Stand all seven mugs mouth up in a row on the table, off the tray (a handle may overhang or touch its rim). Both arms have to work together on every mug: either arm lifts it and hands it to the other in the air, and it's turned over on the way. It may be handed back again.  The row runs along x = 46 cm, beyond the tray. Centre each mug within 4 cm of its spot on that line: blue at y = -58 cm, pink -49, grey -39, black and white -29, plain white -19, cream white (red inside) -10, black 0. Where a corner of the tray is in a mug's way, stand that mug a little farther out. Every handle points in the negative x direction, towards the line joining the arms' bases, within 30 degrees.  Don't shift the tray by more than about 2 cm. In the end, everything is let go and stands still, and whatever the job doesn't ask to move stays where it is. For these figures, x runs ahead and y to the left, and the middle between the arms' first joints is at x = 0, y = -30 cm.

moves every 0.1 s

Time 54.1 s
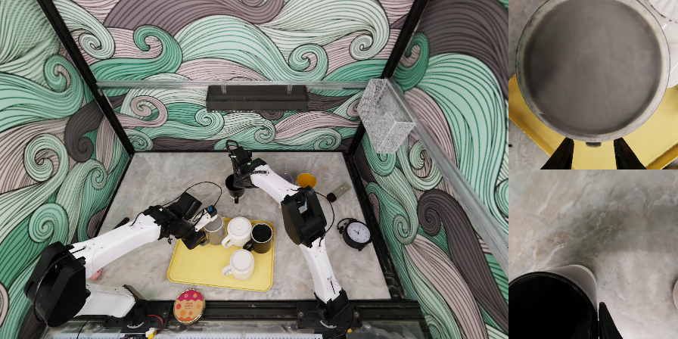C551 R490704398490588547599511501007 L451708337522595522567502426040

R505513492497499498493 L504509503
R505513491496499498493 L503505502
R505513491496499498493 L503505501
R506513491496499498493 L502505500
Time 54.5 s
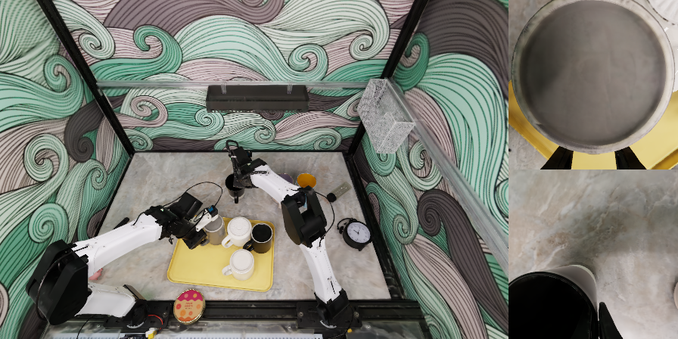C551 R490704399489587548599512501007 L451708338522595522567502426040

R506513491496499498493 L502505500
R505513491496499498493 L502505499
R505513491496499497493 L501503499
R505513492495500497493
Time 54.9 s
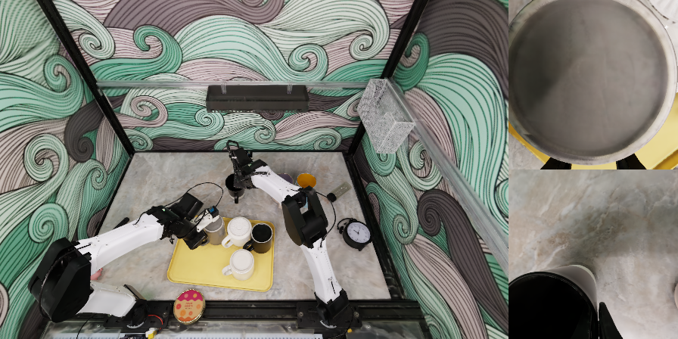C551 R490704398489587548599512501007 L452709337523595521566500425040

R505512492495500497493
R504512492495499497493
R505512492495500497540 L499501500500499500460
R505512492495500497540 L499501500500499500460
